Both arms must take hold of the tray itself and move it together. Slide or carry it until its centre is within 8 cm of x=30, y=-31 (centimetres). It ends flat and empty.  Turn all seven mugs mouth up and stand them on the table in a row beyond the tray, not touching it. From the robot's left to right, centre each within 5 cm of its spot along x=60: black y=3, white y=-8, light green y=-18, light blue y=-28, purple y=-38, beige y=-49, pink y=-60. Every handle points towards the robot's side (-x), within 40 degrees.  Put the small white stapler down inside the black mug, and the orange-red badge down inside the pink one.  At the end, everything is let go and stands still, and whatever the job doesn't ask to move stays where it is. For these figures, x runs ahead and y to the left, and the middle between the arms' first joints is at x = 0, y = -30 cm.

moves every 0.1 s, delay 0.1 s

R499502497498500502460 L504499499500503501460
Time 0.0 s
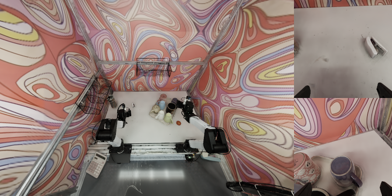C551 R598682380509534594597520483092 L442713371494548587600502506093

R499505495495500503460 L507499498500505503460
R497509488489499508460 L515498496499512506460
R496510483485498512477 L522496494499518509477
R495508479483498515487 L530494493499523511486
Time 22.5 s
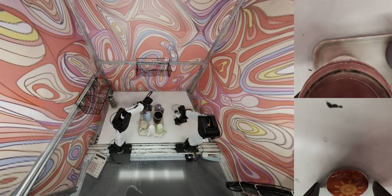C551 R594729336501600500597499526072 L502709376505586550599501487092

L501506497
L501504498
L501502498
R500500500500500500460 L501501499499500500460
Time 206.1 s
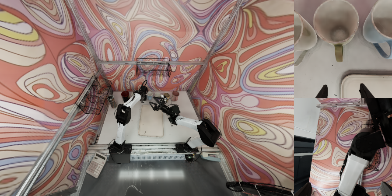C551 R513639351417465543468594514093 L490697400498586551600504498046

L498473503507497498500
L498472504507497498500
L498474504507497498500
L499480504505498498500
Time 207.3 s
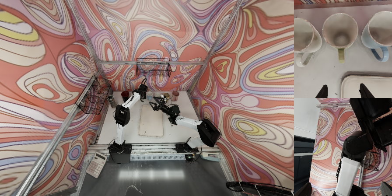C551 R513639351417465543468594514093 L489689401498583556600502501046

L500503500
L500503500
L500503500
L500503500
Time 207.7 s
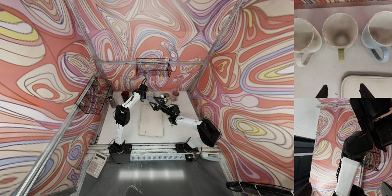C551 R513639351417465543468594514093 L489689401498583556600502501046

L500503500
L500503500
L500503500
L500503500
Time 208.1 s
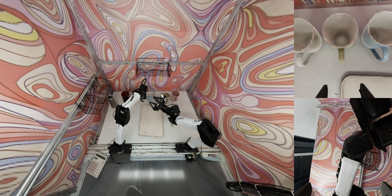C551 R513639351417465543468594514093 L489689401498583556600502501046

L500503500
L500503500
L500503500
L500503500
L500503500
done
